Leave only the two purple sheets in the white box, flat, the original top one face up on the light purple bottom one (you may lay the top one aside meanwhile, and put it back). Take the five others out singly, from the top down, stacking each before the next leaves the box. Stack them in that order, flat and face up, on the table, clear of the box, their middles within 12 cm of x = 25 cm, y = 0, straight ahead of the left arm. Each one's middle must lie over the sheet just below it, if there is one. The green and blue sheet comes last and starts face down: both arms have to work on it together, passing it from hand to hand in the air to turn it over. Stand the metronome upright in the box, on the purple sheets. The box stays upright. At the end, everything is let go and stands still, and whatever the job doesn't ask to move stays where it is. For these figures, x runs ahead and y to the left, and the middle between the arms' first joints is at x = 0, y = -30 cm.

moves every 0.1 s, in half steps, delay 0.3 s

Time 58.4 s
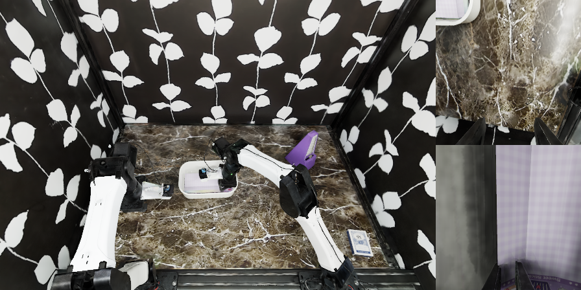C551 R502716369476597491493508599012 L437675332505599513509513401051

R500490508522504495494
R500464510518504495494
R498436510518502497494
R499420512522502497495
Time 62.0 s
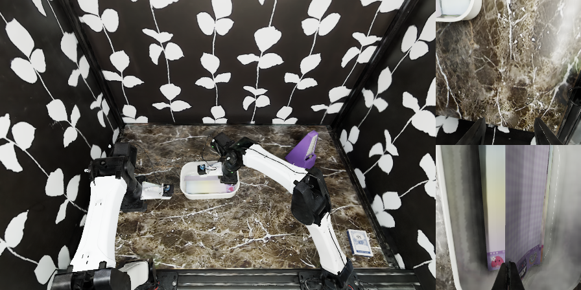C551 R502701371478597512494487599002 L437675332505599513509513401051

R534410488502506502498 L513504511
R555414484500508500498 L527508523498500500500
R563434481498510498498 L529510527
R579440478500514500498 L542510540498498500500
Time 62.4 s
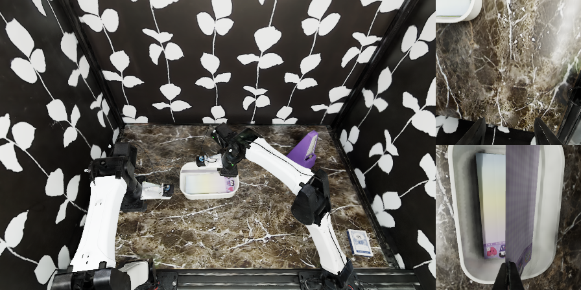C551 R501688373473595516495482598002 L437676332505599513509513401051

R595450480500520502498 L548510550
R605460479500522500498 L559512559500496502500
R576462493504518504498 L544510548502494500500
R570466497506518504498 L544510552502492500506
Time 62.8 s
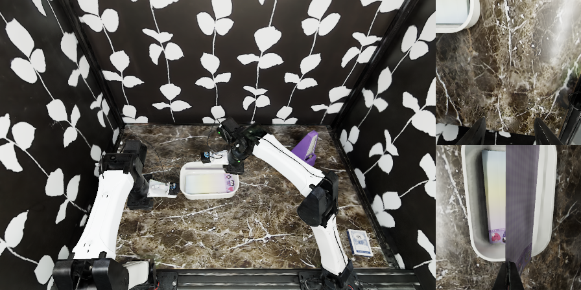C551 R510683368477596514498485599002 L443678336504600509506508401051

R576472493506520504498 L550510554502492502506
R593476486504522502498 L563512563502494502500
R580472492506520502498 L554512552
R578468495506520504498 L550512552502494500500
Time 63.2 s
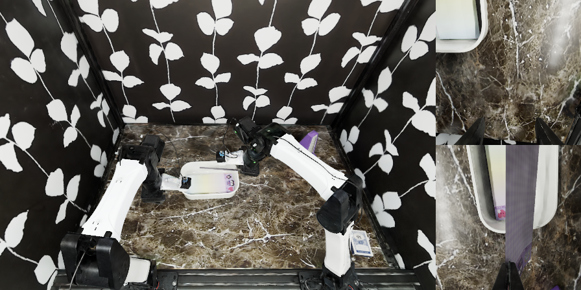C551 R522680366478597514506487599002 L450680343503600506506506400056

R580472490506520502498 L554510554500494500500
R595480484504522500498 L567514561
R579478486504518500498 L554514548
R579476486504518500498 L554516546500496502506
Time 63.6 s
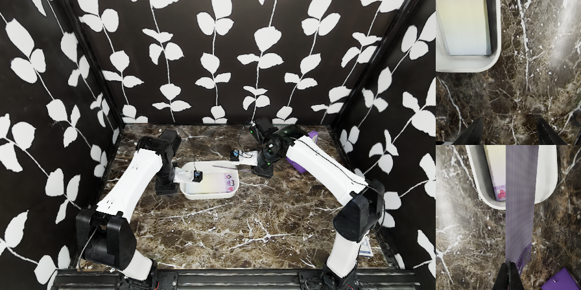C551 R534678364479597516515487598002 L459683351503600505505505400056

R581480482504518500498 L556512550498496502506
R597484476500520498498 L567516559
R583484478502516498498 L554518540
R577482477502514498498 L552522534494496502500
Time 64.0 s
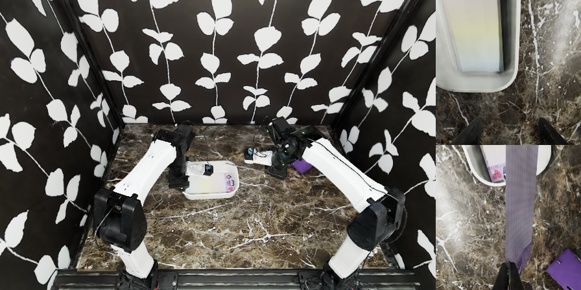C551 R545676363481596518524487596002 L468685359502600505505505400061

R577488473500512498498 L556520540494496502500
R587490470498514498498 L566522551494498502500
R581488472498512498498 L560546541490498504510
R563488473498508498498 L549564528486498505510
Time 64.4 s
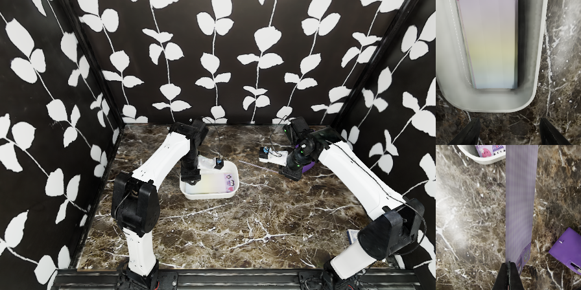C551 R557674361483596520533486593002 L477688367502600503505503400062

R541492474498504498498 L535562512488498505505
R527496475 L524560505490498504508
R517498477 L518554501494498502508
R513496481 L514550501496498500505
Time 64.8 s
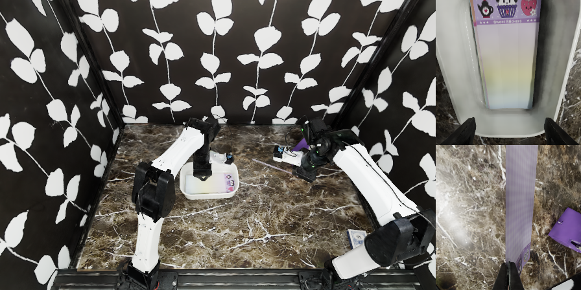C551 R567673360485597521540487591002 L485696374500600499504499400071

R511496483 L512554499
R511496483 L510554496494498500500
R511496483 L510546496
R509494486 L510540496
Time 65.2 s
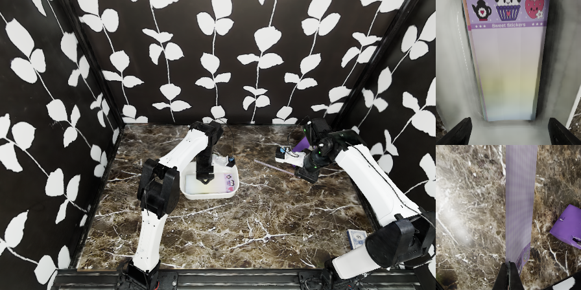C551 R568673359485597520540487591002 L486701375499600497505497400079

R506496492 L510538496
R504500496 L510540494494498500500
R502504500 L508540494492498502500
L508540494492498502500
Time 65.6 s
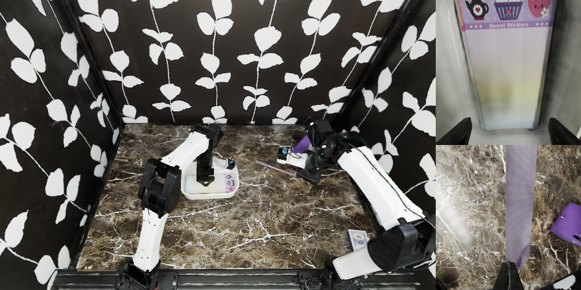C551 R569672358485597521540487591002 L486705375499600497505497400079

L508534492494498500500
L508524492
L508520492
L508516492
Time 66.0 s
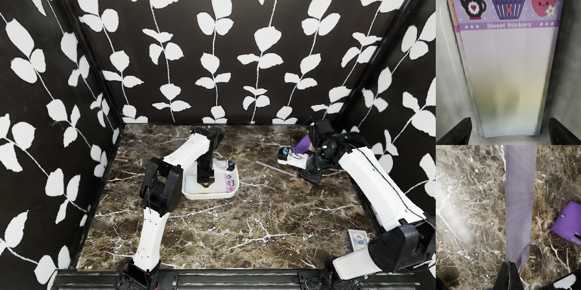C551 R570673357486597520540487591002 L486709375498600495505495400079

L508514492
L508514492
L506514492
L506512492
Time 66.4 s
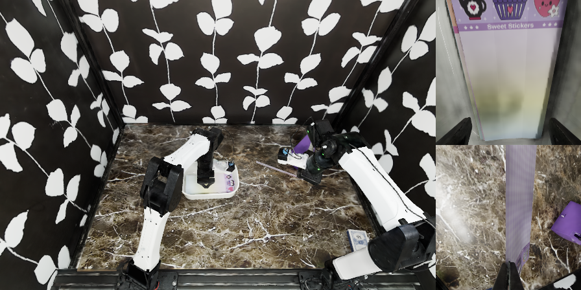C551 R570673357486597520540487591002 L486709375499600495505496400079

L506508494
L506506496
L504504498
hold
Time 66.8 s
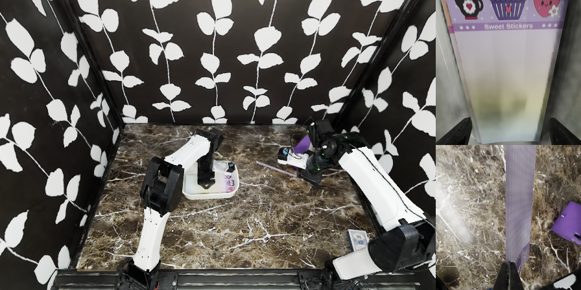C551 R570673357486597520540487591002 L486711374499600494506494400079

hold
hold
L500502494498498500509
L500504490496496500509
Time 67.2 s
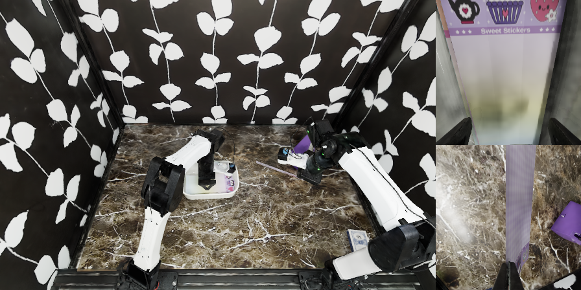C551 R570673357486597520540487591002 L487711374499600494506494400079

L500514490496498500505
L500520494
L500518496
L502518500
L502516502
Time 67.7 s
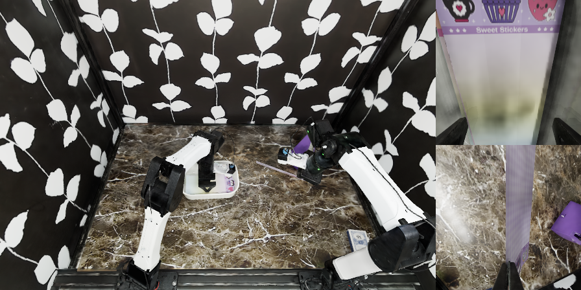C551 R570673357486597520540487591002 L487713373499600492507492401088

L502516504
L502514502
L502514502
L502514502
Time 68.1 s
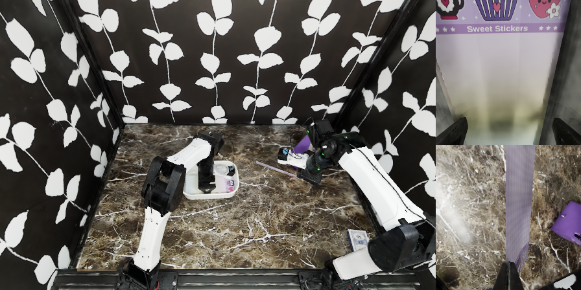C551 R570673357486597520540487591002 L487716373499600492507492401088

L500514502
L500514502
L500512500
L500512500
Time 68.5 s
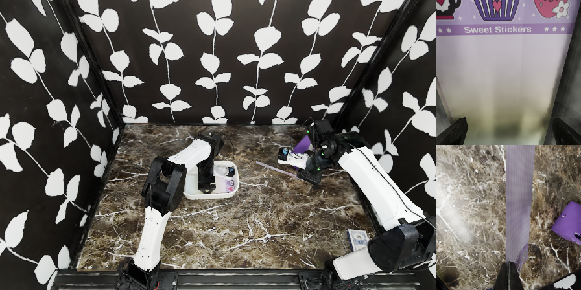C551 R570673357486597520540487591002 L487717373499600492507492401088

L500510500
L500512500
L500512500
L500512500
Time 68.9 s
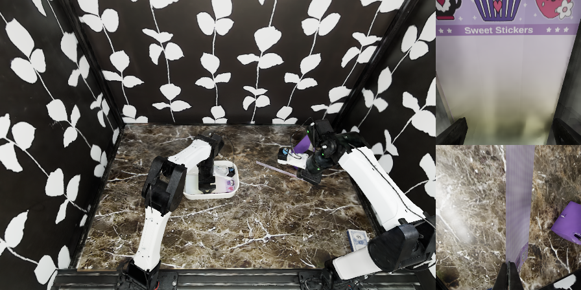C551 R570673357486597520540487591002 L487717373499600492507492401088

L500510500
L500510498
L500510496
L500510496500500500493
L500510494500500500493
L500508492
L500510494
L500508494
L500508494
L500508494
